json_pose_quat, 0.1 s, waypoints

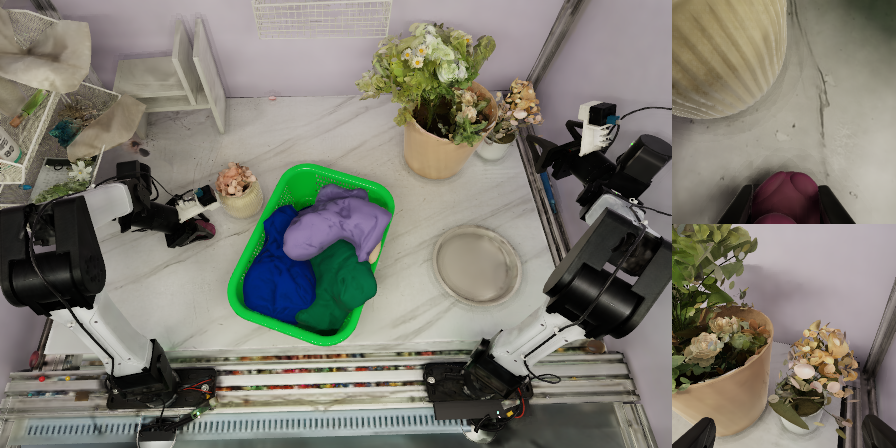R 435 -472 223, 92 34 -18, 35 -94 -1, 91. L 342 263 26, 20 -55 -81, -94 -35 0, 37. Camera -99 -29 859, 47 -1 -88, -2 -100 0
{"right": {"position": [0.435, -0.472, 0.223], "rotation": [0.116, -0.755, -0.134, -0.631], "gripper": 0.091}, "left": {"position": [0.342, 0.263, 0.026], "rotation": [0.175, 0.781, -0.544, 0.252], "gripper": 0.037}}

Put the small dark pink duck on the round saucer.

{"right": {"rotation": [0.116, -0.756, -0.132, -0.631]}, "left": {"position": [0.330, 0.232, 0.107], "rotation": [0.176, 0.779, -0.545, 0.254], "gripper": 0.031}}
